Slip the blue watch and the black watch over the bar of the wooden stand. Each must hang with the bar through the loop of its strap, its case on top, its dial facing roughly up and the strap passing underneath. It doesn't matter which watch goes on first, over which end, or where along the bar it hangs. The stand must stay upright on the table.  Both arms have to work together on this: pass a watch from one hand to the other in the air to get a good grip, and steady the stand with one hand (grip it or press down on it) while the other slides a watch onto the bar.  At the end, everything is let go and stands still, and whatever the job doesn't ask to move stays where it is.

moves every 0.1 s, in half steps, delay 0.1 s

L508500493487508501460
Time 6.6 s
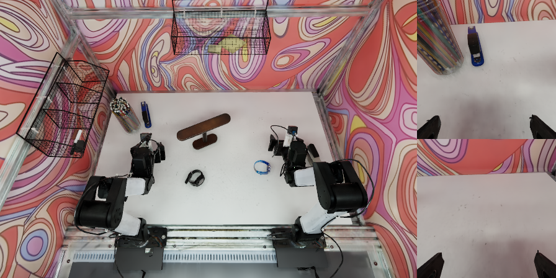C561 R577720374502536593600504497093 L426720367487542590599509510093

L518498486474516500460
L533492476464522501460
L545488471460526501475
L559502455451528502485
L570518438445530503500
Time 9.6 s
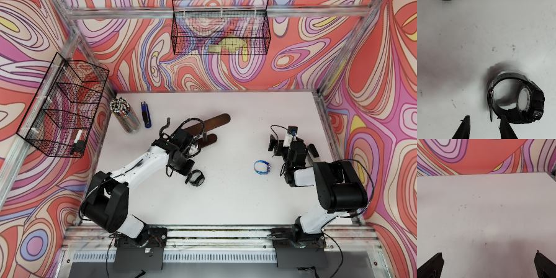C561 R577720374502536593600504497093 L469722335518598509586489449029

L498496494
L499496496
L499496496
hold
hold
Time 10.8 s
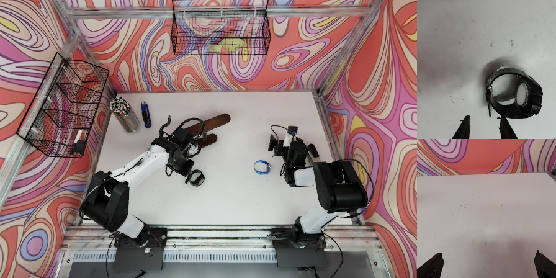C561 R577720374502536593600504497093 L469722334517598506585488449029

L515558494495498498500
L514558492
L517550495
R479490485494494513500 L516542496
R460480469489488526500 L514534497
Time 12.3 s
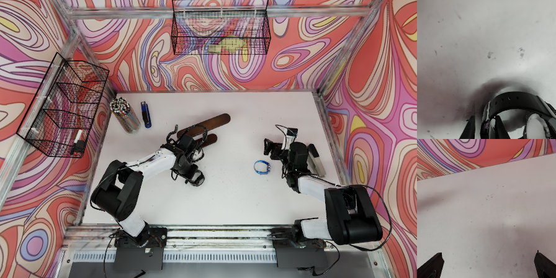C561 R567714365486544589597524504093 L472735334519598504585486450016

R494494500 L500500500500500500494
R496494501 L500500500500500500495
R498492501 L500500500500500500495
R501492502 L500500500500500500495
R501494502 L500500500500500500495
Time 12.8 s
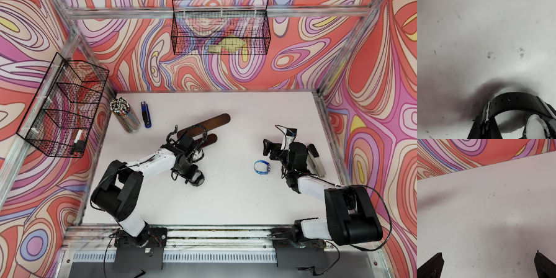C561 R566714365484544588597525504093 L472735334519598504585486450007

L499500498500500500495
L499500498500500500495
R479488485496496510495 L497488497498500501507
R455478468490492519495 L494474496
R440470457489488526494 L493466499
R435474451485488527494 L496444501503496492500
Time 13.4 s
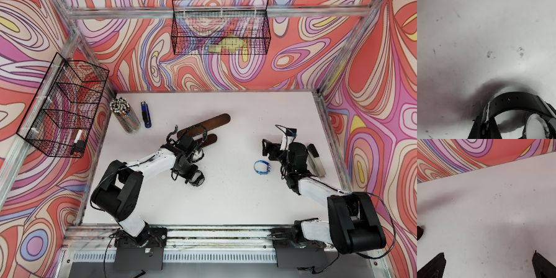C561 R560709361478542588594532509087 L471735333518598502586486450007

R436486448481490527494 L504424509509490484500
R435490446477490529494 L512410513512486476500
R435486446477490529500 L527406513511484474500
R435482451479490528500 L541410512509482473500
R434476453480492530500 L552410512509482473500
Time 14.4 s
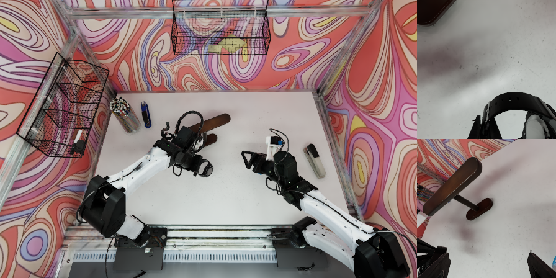C561 R533700342448545573576564515079 L483714337537592513588470463007

R450470483487496527500 L564456569510484472500
R460472490492496523500 L554456560511486474500
R463474500493496520500 L547456554512488476500
R468478506495496519500 L542458550513490478500
R468480511496496517500 L538462547511492478500
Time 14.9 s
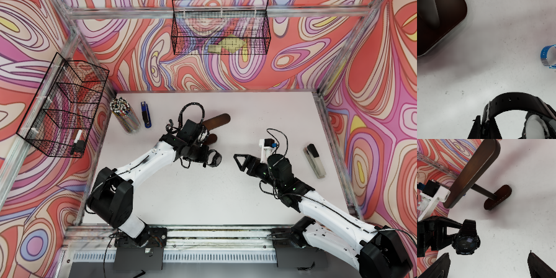C561 R524698338439543567566574512079 L491712345545587519587461471007

R470476512500496515500 L537462543512494480500
R472474511501496514500 L532462541512494482500
R474472510503496514500 L529462540512494482500
R475474512503496514500 L529462540512494482500
R475476512503496514500 L529462540512494482500
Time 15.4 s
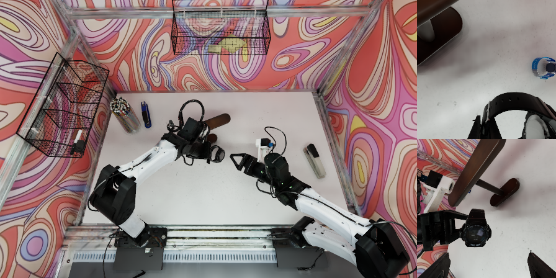C561 R520698338434541563560580510079 L495711349550584522586456474007

R479476513503498512500 L526464537511496485500
R483476511504498509500 L522464532512498487500
R487476510505500507500 L518464529511500489500
R489478511506500504500 L517466526511500489500
R491480510506500504500 L515466526512500491500
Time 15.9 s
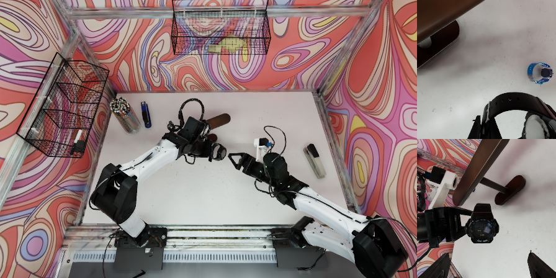C561 R518698337432540562556582509079 L496710351552582523585454475007

R494480513506500504500 L514468525510500492500
R496482510505500502500 L513472521510500492500
R497490508 L510482513507500495500
R500496504 L504494505
hold
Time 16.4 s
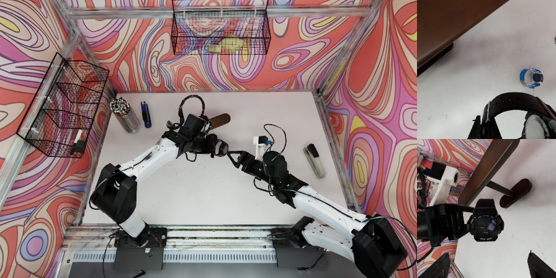C561 R517695339431537563555583511079 L499707353555579527583452473007

hold
hold
R488504513499498498495
R472506526499496496495
R464508534499494496495
R465506531501494497500
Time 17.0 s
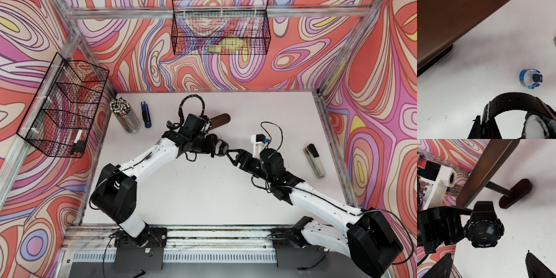C561 R515697342432539562556582510074 L499706353555579527583452473007

R470504523502494499500
R479500513
R482500509
R483500507
R481504507
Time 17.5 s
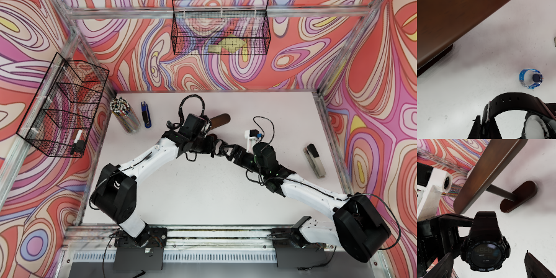C561 R510698347431540560556582510073 L499706353555579527583452473007

R481504506
R481504507
R482502509
R488502507
R491500504
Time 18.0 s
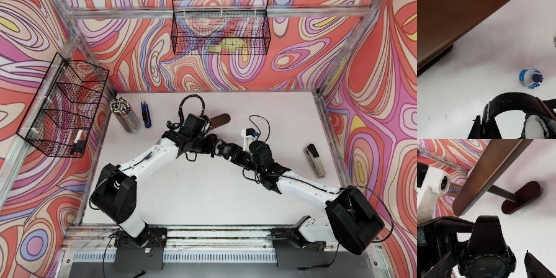C561 R508699349430540560556582511073 L499706353555579527583452473007

R494500500502500499495
R496500500502500499495
R495502498501500497491
R497502497501500497491
R497502499501500497491
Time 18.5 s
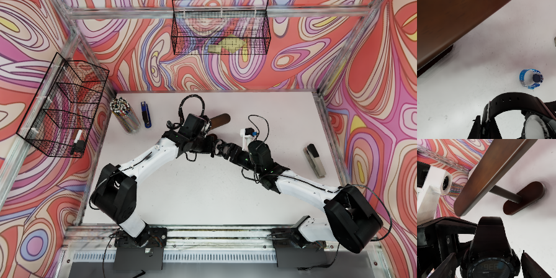C561 R507699348430539559556582512063 L499706353555579527583452473007

R501502502501500497491
R500502500500500500491
R499498498500498500491
R499498498500498500491
R499498498500498500495
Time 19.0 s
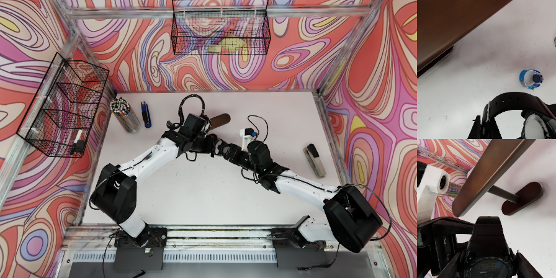C561 R507700349431540560557581512054 L499706354555579527583452473007

R499498498500498500495
R499498498500498500495
R499498498500500500506
hold
hold
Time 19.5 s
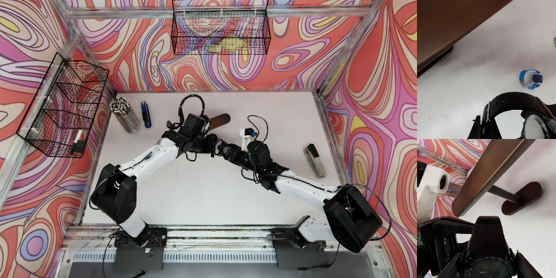C561 R507700349431540560557581512054 L499706354555579527583452473007

L499502498500500500516
L499502498500500500516
L499502498500500500510
hold
R501496502
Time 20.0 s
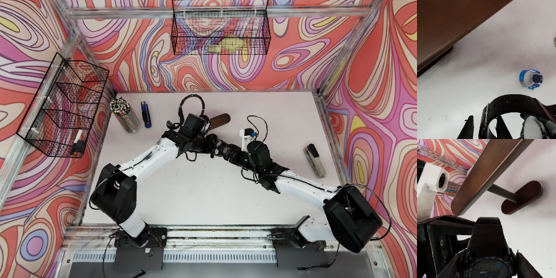C561 R507700348431541560557581512054 L499706354555579527583452473022

R501496502
R501496502 L486484493
R501496502 L473464485
R514500507503496490500 L455444475
R527506515503494480500 L440428468
R532508515503492475500 L444432467
R548506522501490470500 L442442463507512501500
R556504521499488466500 L438448458512520504500
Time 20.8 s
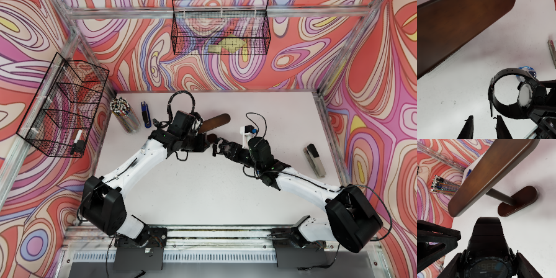C561 R509699351432544559563576514054 L490696351555578530584452474022

R561500523499488466500 L436450459519526503500
R565496522499486464500 L431454452520528503540
R568496518496484463500 L432460448521532504540
R570494519494484464500 L433464445519532505527
R568500525493484462500 L432464448521534504507
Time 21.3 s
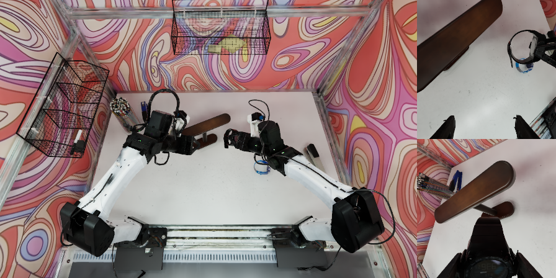C561 R522692360440555558576561521054 L475683345558573535580458457065

R567510527489484461500 L432466448521536504500
R565518532486484460500 L432470448521536504500
R549530515484486470500 L458482454514530503500
R538536526486486471500 L458488470516532502500
R530538538486486469500 L450494488518534502500
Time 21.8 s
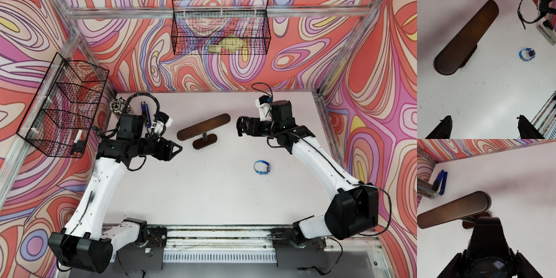C561 R532686368448564556585546526054 L462678341560570538575466443068

R530534559487486468500 L436492502522534500500
R521540565490488465500 L459508523525536499500
R511550560490490463500 L490522539527540498500
R500558558489490461500 L505534550530540499500
R492562551489492461500 L512542562533538497500
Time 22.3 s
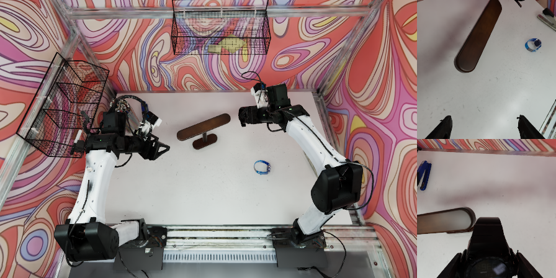C561 R534687383456573552589531532054 L452681346564568536566475430068

R481562538489492461500 L513544564533534497500
R478558526490492463500 L515540559533532496500
R490550517490494470500 L513526544526526496500
R498546505490496474500 L520518533524522495500
R502544495490498474500 L523516525522520496500
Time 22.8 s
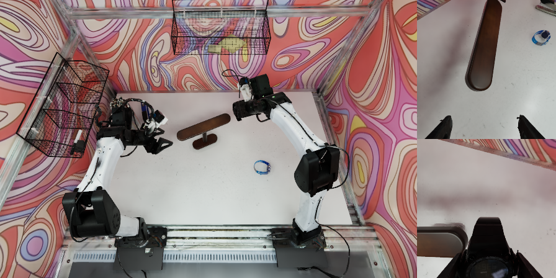C561 R527691392467580550591514539054 L453690358570563535553488416068

R499540492489498477500 L525518520517518495500
R495540493489498478500 L524520516513516495500
R498542494489500483500 L523516510510514494500
R501544493489500483500 L522514506509514494500
R503542492490500485500 L521512504507514495500
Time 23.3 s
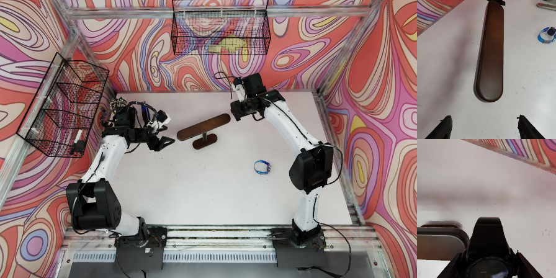C561 R525692392472582549591506541054 L455693362571560536548496413068

R502540495490500485500 L521514504507514495500
R500538496490500485500 L521514504507512495500
R502538495490500487500 L518510502504510494500
R506540493489500489500 L516508496502510495500
R508540493490502491500 L514506492500508494500
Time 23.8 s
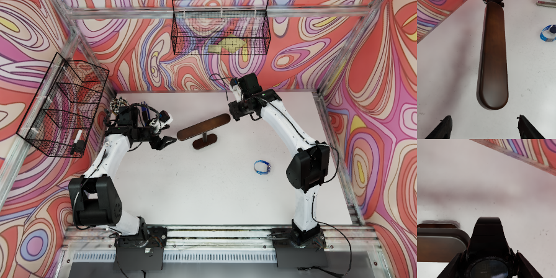C561 R524692392476584549591502542054 L456695364572559536545500411068

R509538494490502491500 L513506490498508494500
R509538494490502491500 L513506490498508494500
R509538494489502494500 L513506488498506494500
R507534495491502495500 L511506489496506495500
R505524496492500497500 L506504493
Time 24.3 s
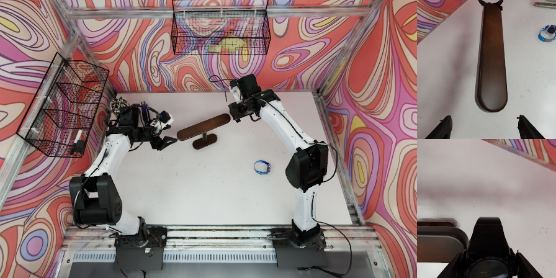C561 R524695391478586547591500541054 L457695364574558535543499410068

R503512497 L503500497
R503508497
hold
hold
hold
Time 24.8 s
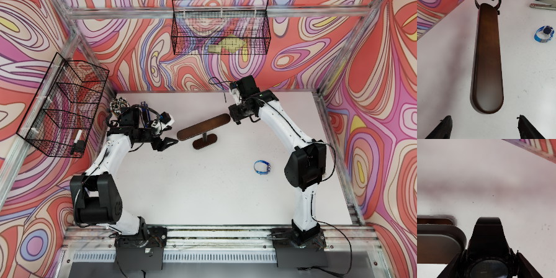C561 R525697391479587545591500541054 L458696363575557533542498409068

hold
L499496503
L499496503
L500496504
R500500500502502499500 L517508510
R500502500503502497500 L535522516
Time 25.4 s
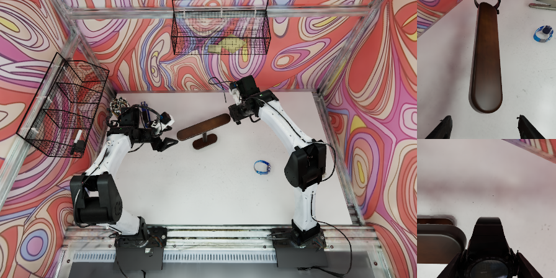C561 R525697391479587545591500541054 L458696363575557533541497409068

R499504498504504494500 L548536522503502501500
R499506496504504494500 L549548526
R493504492504504494500 L531548524
R491498493507504495500 L519538520499492503500
R490492496507506495500 L505524517501492502500
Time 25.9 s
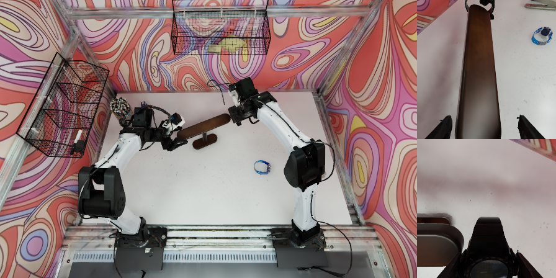C561 R524699390483588545591496541054 L468701366577556530537498407068

R492488497507506497500 L499518513501492502500
R495486498507506497500 L497518508499494503495
R496486495506504500500 L495520504497494503495
R496486495 L494520502497494503491
R496488495 L494520502498494505491
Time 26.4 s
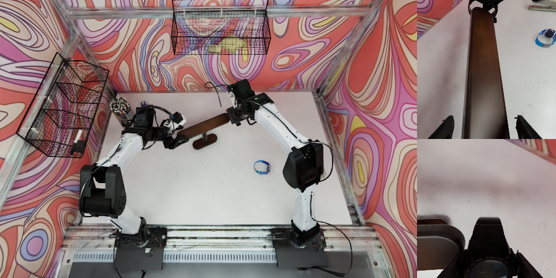C561 R524700391486587548592493540054 L469701367577555531538499408062

R497488493 L496518501497496503491
R497488493 L498510501499498503491
R497488493 L498506501501498502491
R497488497 L498502501501498502491
R500488500 L498500501501500502491
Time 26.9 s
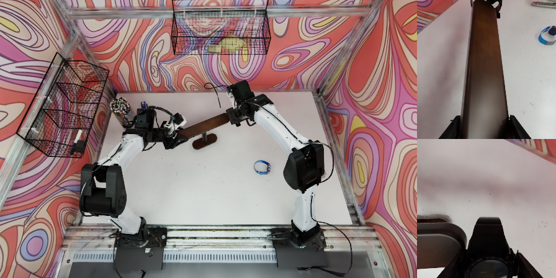C561 R523699389486587548592493539054 L468703367576557532540498408048

R501488504 L498500501501500502495
R501490504 L498500501501500502495
R493492499 L498500501501500502495
R483494496 L498500501501500502506
R473494491
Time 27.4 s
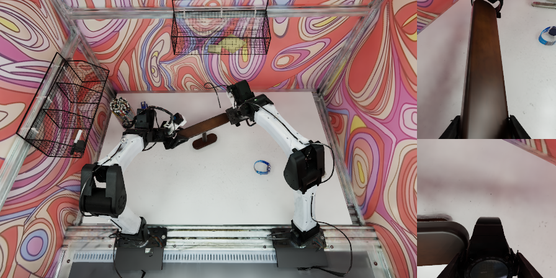C561 R523699389486586549592493538054 L468703367576557532540498408048

R467494487
R464496486
R465496488
R458496487
R448496482
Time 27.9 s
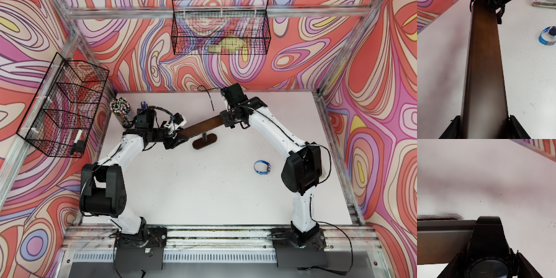C561 R516698386486586549592493539054 L468703367576557532540498408048

R440498479
R440506479
R442518480496504495500
R434524479495502498500
R439524481495500498500
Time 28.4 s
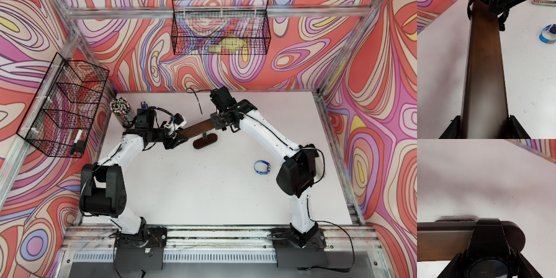C561 R504695381485585551592493539054 L468703367575557532540500408048

R453524484495502498500
R471532498494504496500
R480538508494504496500
R485538510496502495500
R490536508496502495500
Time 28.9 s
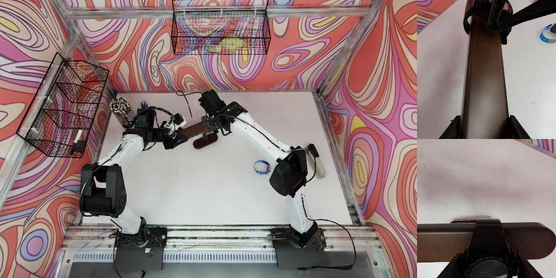C561 R498695379484585551592494538054 L468703367575558532540500408048

R494532507496500495516
R494532507496500495516
R494532507496500495510
R494532507496500495500
R496530506496500495500
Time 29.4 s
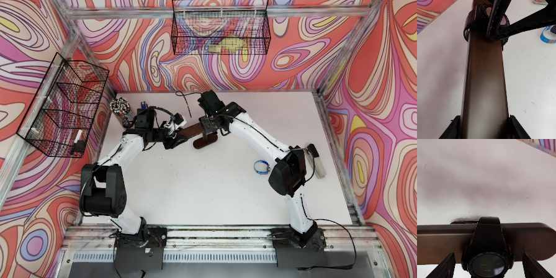C561 R497697379485585550592494538069 L468703368575558533540499408048

R497522503
R501502497 L502498499499500498527
R503494492 L501498497499500498527
R505486485 L502498499501502497515
R508476482
